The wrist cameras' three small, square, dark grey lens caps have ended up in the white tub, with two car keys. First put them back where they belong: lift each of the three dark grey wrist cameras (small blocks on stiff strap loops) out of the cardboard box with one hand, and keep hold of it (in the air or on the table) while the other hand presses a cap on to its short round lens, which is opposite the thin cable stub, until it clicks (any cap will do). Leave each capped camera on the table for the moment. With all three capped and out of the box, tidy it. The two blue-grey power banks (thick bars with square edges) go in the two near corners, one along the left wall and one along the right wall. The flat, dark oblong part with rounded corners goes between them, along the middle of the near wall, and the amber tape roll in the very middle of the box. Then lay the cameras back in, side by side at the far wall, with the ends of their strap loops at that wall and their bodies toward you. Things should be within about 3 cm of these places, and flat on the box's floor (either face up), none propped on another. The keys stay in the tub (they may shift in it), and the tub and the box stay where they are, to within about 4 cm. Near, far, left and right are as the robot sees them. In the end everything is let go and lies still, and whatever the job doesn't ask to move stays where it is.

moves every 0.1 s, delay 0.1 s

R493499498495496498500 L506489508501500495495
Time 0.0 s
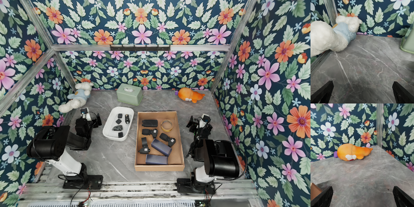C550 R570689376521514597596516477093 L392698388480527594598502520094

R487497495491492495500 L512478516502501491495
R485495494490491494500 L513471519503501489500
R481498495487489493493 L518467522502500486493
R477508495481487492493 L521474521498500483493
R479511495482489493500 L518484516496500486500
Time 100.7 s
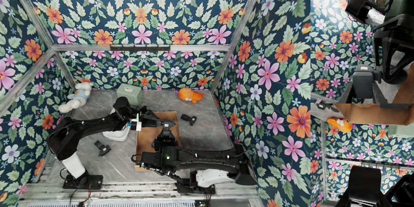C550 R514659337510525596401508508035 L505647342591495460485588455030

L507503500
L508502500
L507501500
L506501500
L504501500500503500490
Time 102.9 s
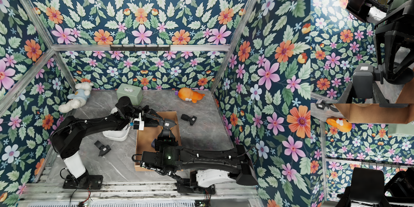C550 R514658337509525596401506508034 L508647344592495461486588455030

R456491493502491513490 L525533505487490510490
R456491493502491513490 L525534505486490511490
R464494494502493510490 L520528504488492509490
R472496496502494508490 L516522502491495507490
R479497497501496506490 L512518500492496506490
R484499498501497504490 L509514499494498504490
R487500498501497503490 L507512498495499504490
R490500498501498503490 L506511498495500504490
R493501499500498502490 L505510497496500503490
R495502499500499501490 L503508496497501503490
R498503499500499499490 L502507496497502502490
R500504500500500498490 L501505495498502502490
R502504500 L500504494499503501490
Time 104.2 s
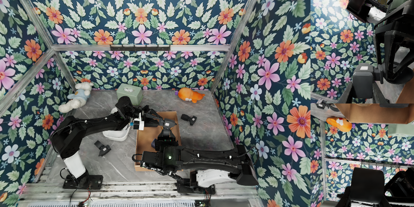C550 R515658337509525596401507508034 L508647344592495460486588455030

R502504500 L500503494499503501490
R501504500 L500503495499503501490
R501503500 L500502495
R500502500 L499502494
R500503500 L499502495
R500503500 L499502495
R500503500 L499502495
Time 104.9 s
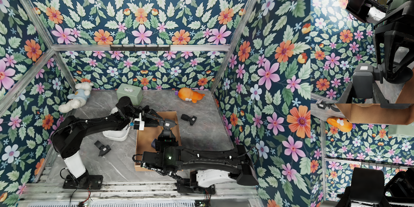C550 R515658337509525596401508508034 L508648344592495460485588455030

L499501495
L499500495
L499500496
L499500496
L499500496
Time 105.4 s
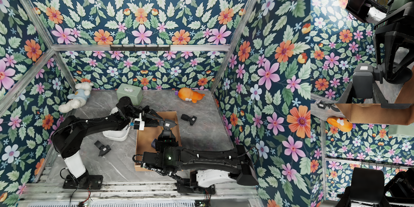C550 R515659337510524597401508508034 L508648344591495460485588455030

L499500496
L499500496
L499500496
L499500496
L499500496
L500499497
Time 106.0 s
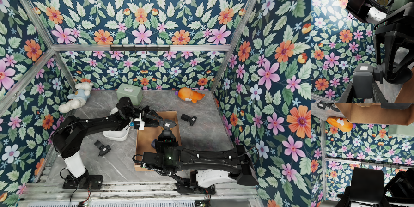C550 R515659337510524597401508508034 L508648344591495460485588454030

L500499497
L500499497
L496498495
L493497495
L490496494
L490495494
R501498501 L492494494
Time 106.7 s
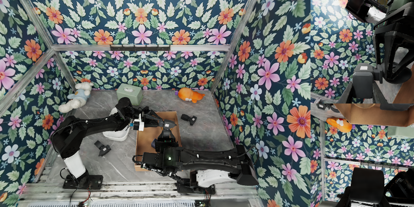C550 R515659337509525596401509507034 L507649343592495461485587454030

R502498501 L494494495
R502498501 L496495495
R502498501 L498495495
R502498501 L500495495
R502498501 L502496495
R502498501 L502496495
R501498501 L502496495
R501498501 L502496495
L502496495
L501495495
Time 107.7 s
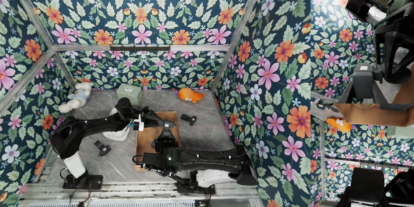C550 R515659337509525597401509506034 L507649343592495461485587453030

L501496495
L501496495
L500497495
L500497495
L500497495
L500497495
L500497495
L500497495
R490498499500499503490 L505501496499500501490
R481496498501497505490 L509506497497499503490
R473494497501495508490 L513512499495497504490
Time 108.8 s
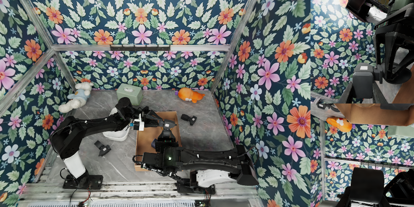C550 R515659337509524597401509507034 L508649343592495461485587453030

R467491496502494511490 L517517499493496506490
R459489494502492514490 L521522500491494508490
R452486493502491516490 L525528500489493510490
R453485493502491516490 L524527501489493509490
R454486493502491516490 L524527500490493509490
